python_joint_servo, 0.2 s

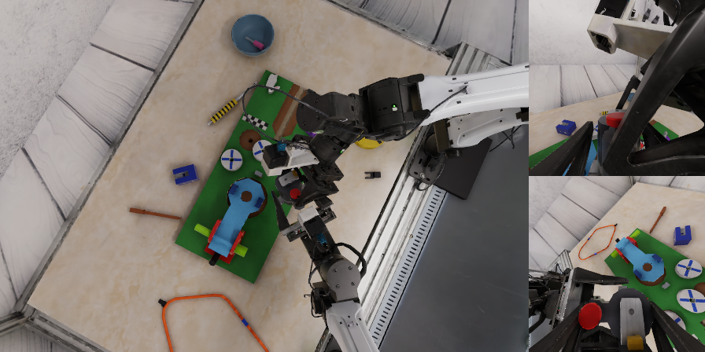R joints 33 89 75 -36 -32 2, 297 -10 224, 18 75 -64, 72 -54 -43, 76. L joints -53 93 28 69 -18 -1, 297 -3 211, 82 -57 8, -58 -82 4, 62. Camera 318 72 845, 6 -12 -99, -89 -46 0
right.servo_j([0.571, 1.555, 1.312, -0.622, -0.559, 0.033])
right.gripper.move(0.076)
left.servo_j([-0.929, 1.623, 0.491, 1.211, -0.318, -0.024])
left.gripper.move(0.062)

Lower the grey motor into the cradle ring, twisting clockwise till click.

right.servo_j([0.572, 1.544, 1.310, -0.605, -0.564, 0.036])
right.gripper.move(0.035)
left.servo_j([-0.928, 1.628, 0.488, 1.199, -0.316, -0.017])
